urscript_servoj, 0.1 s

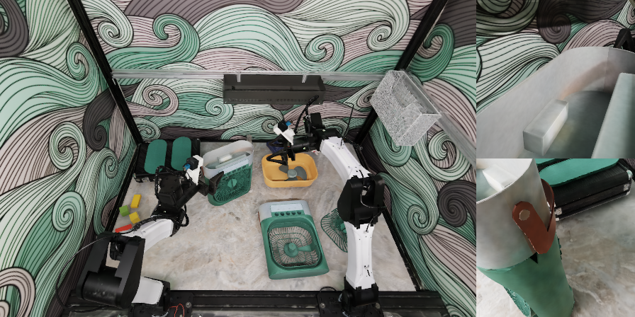R joints 10 132 123 -51 -62 -44, 491 -69 212, 10 91 -41, 97 -18 -18, 92. L joints -10 82 32 48 26 1, 391 157 227, 80 -60 -1, -60 -80 0, 89. Camera -120 62 884, 65 0 -76, 0 -100 1
servoj([0.1722, 2.2960, 2.1500, -0.8912, -1.0737, -0.7656]) # right
rq_move(2) # right
servoj([-0.1705, 1.4363, 0.5656, 0.8433, 0.4597, 0.0099]) # left
rq_move(12) # left

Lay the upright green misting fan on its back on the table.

servoj([0.1995, 2.3223, 2.1984, -0.8674, -1.2478, -0.8646]) # right
rq_move(0) # right
rq_move(29) # left
